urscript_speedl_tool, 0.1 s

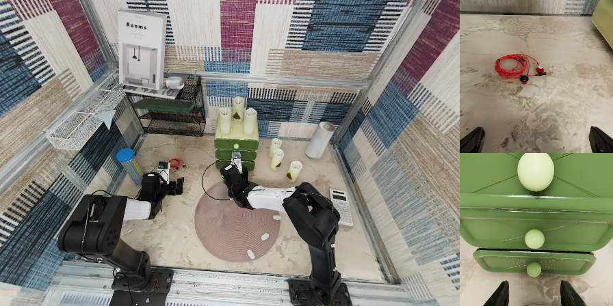R 36 697 535, 3 36 93, 100 -1 -3, 48. L -256 752 503, 14 48 86, 99 -5 -14, 92. Camera 817, 1 75 66, 100 -1 0

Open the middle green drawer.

speedl(in_tool([-0.006, 0.001, 0.001, 0.00, 0.00, 0.00]), a=5) # right
rq_move(127) # right
speedl(in_tool([0.000, 0.000, 0.000, 0.00, 0.00, 0.00]), a=5) # left
rq_move(2) # left
